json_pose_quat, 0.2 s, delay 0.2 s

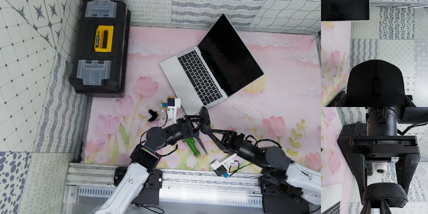R 185 52 211, 42 91 0, 2 -1 100, 13. L 223 82 223, 45 -89 -2, 2 -2 100, 57. Camera 113 217 836, 24 2 -97, 6 -100 0
{"right": {"position": [0.185, 0.052, 0.211], "rotation": [0.144, 0.159, 0.689, 0.692], "gripper": 0.013}, "left": {"position": [0.223, 0.082, 0.223], "rotation": [0.681, 0.695, 0.170, 0.159], "gripper": 0.057}}

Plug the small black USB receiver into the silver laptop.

{"right": {"position": [0.192, 0.022, 0.205], "rotation": [0.131, 0.183, 0.686, 0.692], "gripper": 0.000}, "left": {"position": [0.223, 0.088, 0.219], "rotation": [0.664, 0.709, 0.180, 0.155], "gripper": 0.046}}
